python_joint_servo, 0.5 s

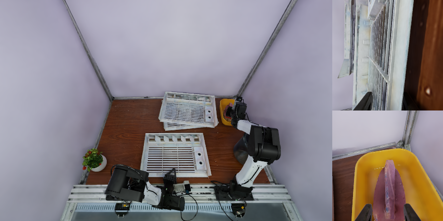R joints -11 107 63 17 7 3, 515 -419 127, 83 -28 -49, -31 -95 1, 41. L joints -100 103 28 9 -67 13, 103 24 27, 87 -32 -38, -43 -8 -90, 39. Camera -112 53 891, 63 2 -78, 0 -100 -2
right.servo_j([-0.186, 1.874, 1.093, 0.297, 0.122, 0.050])
right.gripper.move(0.041)
left.servo_j([-1.746, 1.793, 0.485, 0.152, -1.161, 0.224])
left.gripper.move(0.039)

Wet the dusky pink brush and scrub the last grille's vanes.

right.gripper.move(0.040)
left.servo_j([-1.971, 1.632, 0.589, -0.452, -1.036, -0.072])
left.gripper.move(0.040)
